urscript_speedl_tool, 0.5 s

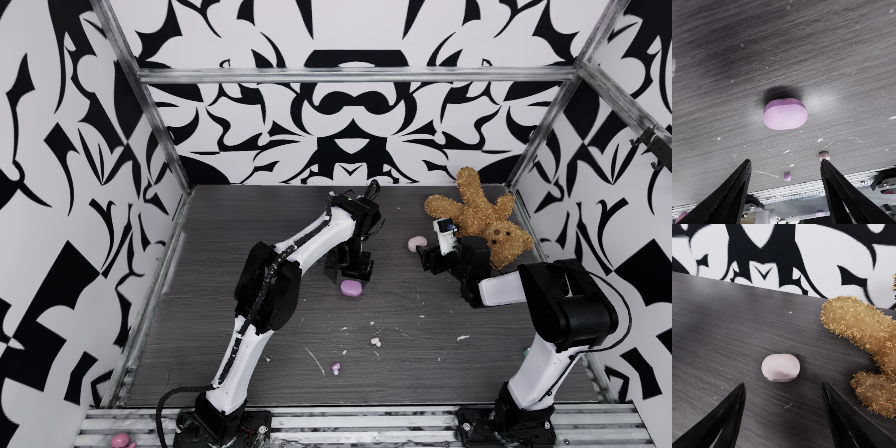R 279 809 564, -32 45 83, 93 0 37, 76. L 41 793 437, 5 99 -15, 97 -8 -23, 73. Camera 879, 1 78 62, 100 -1 0

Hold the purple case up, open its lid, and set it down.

speedl(in_tool([0.005, -0.001, -0.023, 0.00, 0.00, 0.00]), a=5) # right
rq_move(51) # right
speedl(in_tool([0.007, 0.002, 0.008, 0.04, -0.01, -0.05]), a=5) # left
rq_move(54) # left
